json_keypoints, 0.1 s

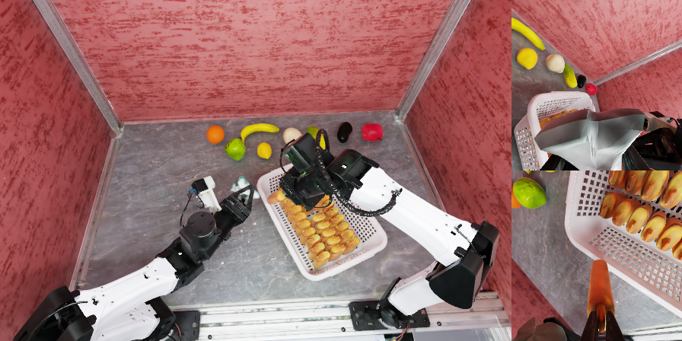R 272 -46 219, 34 33 -88, -63 -61 -47, 5. L 276 63 224, 82 -56 -8, -21 -44 88, 41. Camera -107 44 890, 56 -1 -83, -5 -100 -2
{"right": {"points": [232.0, -86.4, 324.8, 280.4, -38.6, 225.2, 264.5, -54.1, 213.2]}, "left": {"points": [177.4, 130.0, 233.6, 269.7, 49.3, 250.2, 282.4, 75.7, 197.0]}}

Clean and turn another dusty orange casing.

{"right": {"points": [218.0, -69.8, 325.2, 264.2, -13.3, 229.4, 253.3, -26.2, 218.6]}, "left": {"points": [177.3, 130.0, 233.6, 270.7, 51.5, 245.4, 281.1, 73.2, 201.6]}}
